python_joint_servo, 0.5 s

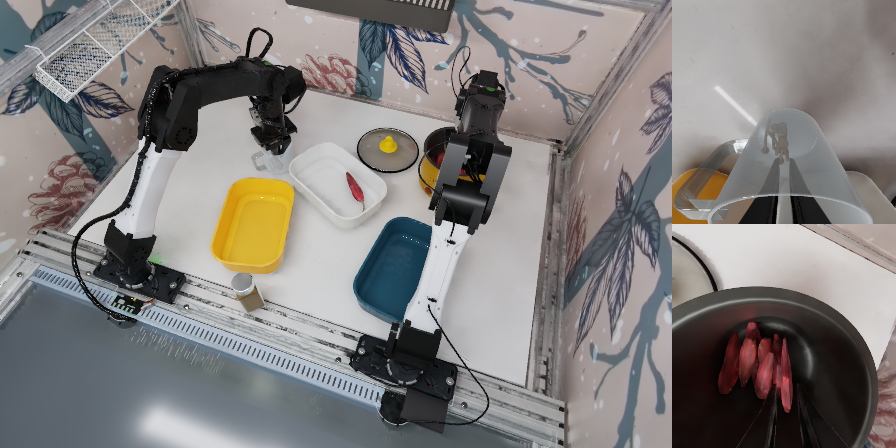R joints 0 129 114 -56 3 -18, 516 -313 99, 32 -5 -95, 27 -95 14, 22. L joints -21 133 112 -70 1 -72, 420 151 46, -2 0 -100, 79 -62 -2, 11. Camera -252 -246 842, 53 18 -83, 33 -94 0
right.servo_j([0.002, 2.248, 1.997, -0.986, 0.057, -0.315])
right.gripper.move(0.022)
left.servo_j([-0.358, 2.325, 1.960, -1.224, 0.010, -1.250])
left.gripper.move(0.011)

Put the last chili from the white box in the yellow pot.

right.servo_j([0.016, 2.257, 2.203, -1.183, 0.064, -0.312])
right.gripper.move(0.023)
left.servo_j([-0.352, 2.320, 2.086, -1.355, 0.010, -1.245])
